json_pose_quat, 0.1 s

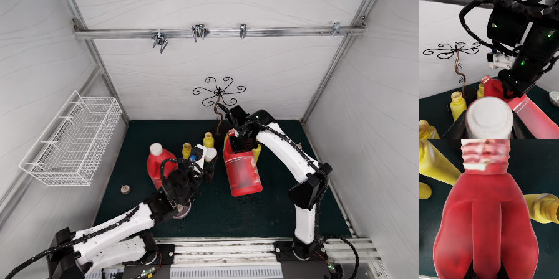R 349 -76 237, 30 4 -95, 17 -99 1, 14. L 256 55 330, 85 -53 1, -53 -85 0, 47. Camera -134 61 880, 64 -1 -76, -2 -100 0
{"right": {"position": [0.349, -0.076, 0.237], "rotation": [0.006, -0.985, -0.086, -0.151], "gripper": 0.014}, "left": {"position": [0.256, 0.055, 0.330], "rotation": [0.197, 0.677, -0.192, 0.682], "gripper": 0.047}}

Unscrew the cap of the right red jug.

{"right": {"position": [0.352, -0.075, 0.244], "rotation": [0.009, -0.982, -0.086, -0.169], "gripper": 0.000}, "left": {"rotation": [0.197, 0.676, -0.192, 0.683], "gripper": 0.042}}
